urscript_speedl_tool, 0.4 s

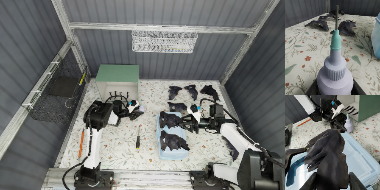R 232 714 376, -88 39 28, 40 25 88, 46. L -7 848 537, 92 22 33, 35 -1 -94, 43. Camera 877, 1 78 62, 100 -1 0

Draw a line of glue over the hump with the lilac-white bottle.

speedl(in_tool([0.062, 0.007, -0.018, -0.04, 0.03, -0.11]), a=5) # right
rq_move(157) # right
speedl(in_tool([0.055, -0.002, -0.010, 0.01, 0.05, 0.06]), a=5) # left
rq_move(149) # left
